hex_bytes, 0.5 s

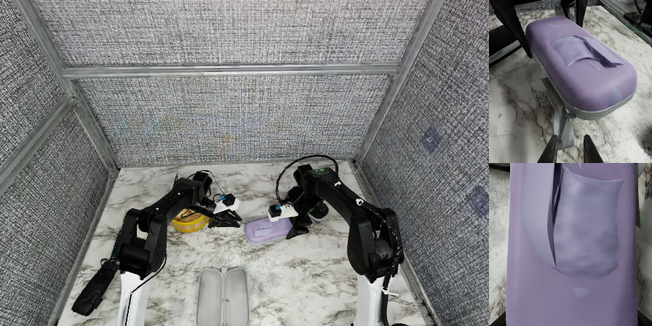R 143 768 434, -48 86 -17, -31 2 95, 83. L -20 762 446, 88 42 -22, -23 -2 -97, 21. Camera 864, 0 72 69, 100 -1 0

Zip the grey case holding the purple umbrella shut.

7836A47E667B80EAC08CE8158B94AFB53811644C22
